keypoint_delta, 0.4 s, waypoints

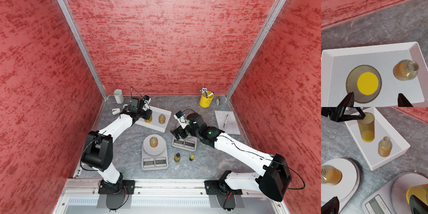R 104 682 416, -52 64 57, 74 0 67, 89. L -90 716 566, 33 67 67, 90 -1 -44, 52. Camera 872, 0 76 65, 100 0 0

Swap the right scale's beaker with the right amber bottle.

R556501517507508508524507501 L530489495503501494516499499
